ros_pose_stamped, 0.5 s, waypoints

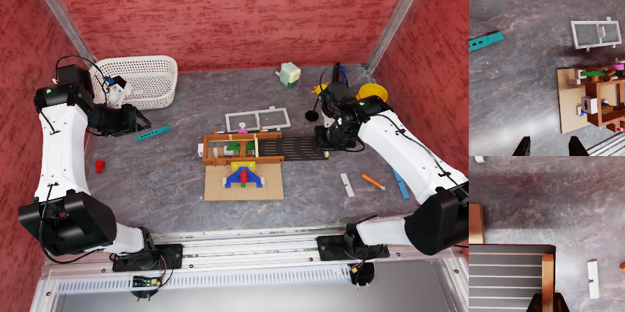R 267 -242 155, 27 -5 -96, -4 -100 4, 8. L 308 283 243, 36 -45 -81, -13 -89 44, 31. Camera -133 34 831, 49 0 -87, -5 -100 -2
right_pose: {position: {x: 0.2668, y: -0.2416, z: 0.1546}, orientation: {x: 0.990, y: -0.017, z: 0.136, w: 0.023}}
right_gripper: {position: 0.0076}
left_pose: {position: {x: 0.3076, y: 0.2826, z: 0.2434}, orientation: {x: 0.952, y: -0.020, z: 0.195, w: 0.234}}
left_gripper: {position: 0.0312}

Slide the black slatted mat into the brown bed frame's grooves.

right_pose: {position: {x: 0.2712, y: -0.2224, z: 0.1561}, orientation: {x: 0.991, y: -0.013, z: 0.133, w: 0.030}}
right_gripper: {position: 0.0000}
left_pose: {position: {x: 0.3077, y: 0.2827, z: 0.2434}, orientation: {x: 0.953, y: -0.017, z: 0.195, w: 0.231}}
left_gripper: {position: 0.0319}
